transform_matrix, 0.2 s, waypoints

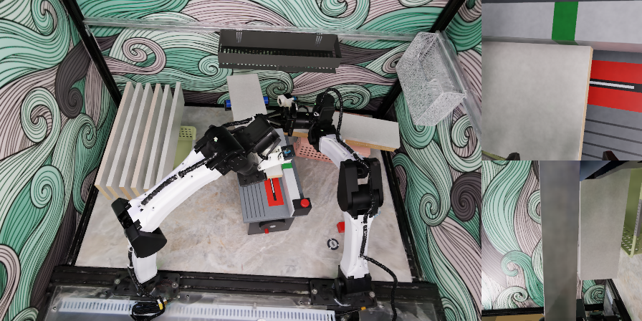R 493 -48 248, 0 100 -1, -5 -1 -100, 15. L 266 -13 311, 35 -30 -89, -92 -28 -27, 50. Camera -122 28 1000, 51 0 -86, 4 -100 2
right matrix: 0.999 -0.048 -0.003 0.493 0.003 -0.008 1.000 -0.048 -0.048 -0.999 -0.008 0.248; gripper: 0.015
left matrix: 0.165 -0.923 0.348 0.266 -0.913 -0.277 -0.300 -0.013 0.374 -0.268 -0.888 0.311; gripper: 0.050

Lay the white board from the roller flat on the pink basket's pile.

right matrix: 1.000 0.002 0.001 0.489 -0.001 0.002 1.000 -0.048 0.002 -1.000 0.002 0.274; gripper: 0.000
left matrix: 0.165 -0.923 0.348 0.265 -0.913 -0.277 -0.300 -0.014 0.374 -0.268 -0.888 0.311
